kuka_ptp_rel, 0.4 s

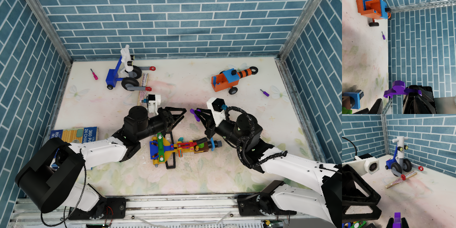R joints 34 69 21 41 -13 0, 286 -66 195, 68 72 -11, 73 -69 -2, 8. L joints -38 86 32 44 23 -81, 289 -8 180, 47 -87 -16, 0 -18 98, 37. Camera -100 31 833, 51 0 -86, -2 -100 -1

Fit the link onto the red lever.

R: PTP_REL {A1 -1.32, A2 1.32, A3 1.47, A4 0.08, A5 -7.06, A6 -10.92}
R: GRIP(0.0)
L: PTP_REL {A1 1.92, A2 -0.03, A3 0.85, A4 -1.77, A5 4.64, A6 16.31}
L: GRIP(37.5)
